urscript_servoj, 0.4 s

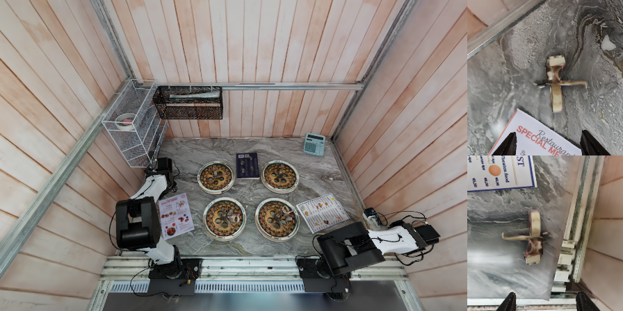R joints -78 65 41 -50 -18 -87, 96 -510 89, 36 -19 -91, 15 -95 26, 48. L joints 8 91 57 -36 -21 -41, 331 413 75, 26 41 -87, 80 -59 -4, 51. Camera -138 49 907, 64 1 -77, 0 -100 -2
servoj([-1.3645, 1.1280, 0.7210, -0.8782, -0.3134, -1.5267]) # right
rq_move(119) # right
servoj([0.1431, 1.5885, 0.9998, -0.6253, -0.3741, -0.7225]) # left
rq_move(112) # left

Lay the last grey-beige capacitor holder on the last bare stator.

servoj([-1.3621, 1.1262, 0.7143, -0.8825, -0.3307, -1.5221]) # right
servoj([0.1438, 1.5852, 1.0019, -0.6040, -0.3588, -0.7179]) # left
rq_move(107) # left
